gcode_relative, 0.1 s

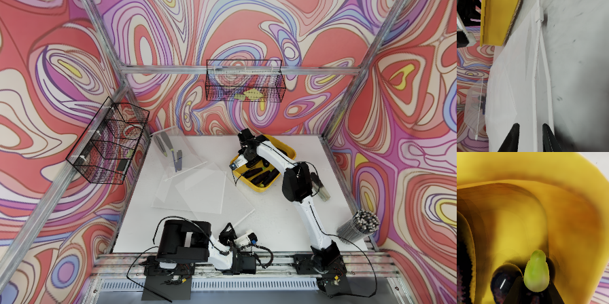R 495 -28 57, 31 13 -94, 74 59 33, 23. L 142 60 24, 91 -5 -40, -40 -28 -87, 22. Camera -137 73 892, 64 -1 -77, -1 -100 0

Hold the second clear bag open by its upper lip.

T1 G91 G1 X0.3 Y0.1 Z0.6 A0.0 B0.0 C0.0 S17.6
T2 G91 G1 X3.6 Y3.0 Z-0.4 A0.2 B0.1 C0.1 S21.9
